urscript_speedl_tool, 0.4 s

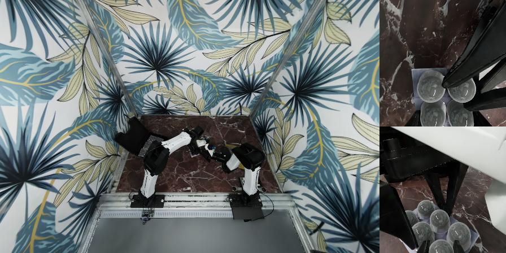R 100 826 414, -89 17 42, 43 3 90, 23. L 60 821 418, 22 97 6, 34 -1 -94, 50. Camera 900, 1 78 62, 100 -2 0

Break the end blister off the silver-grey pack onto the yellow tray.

speedl(in_tool([-0.003, 0.036, -0.045, 0.02, 0.01, 0.00]), a=5) # right
rq_move(201) # right
speedl(in_tool([0.010, -0.002, 0.000, -0.02, 0.04, 0.16]), a=5) # left
rq_move(127) # left
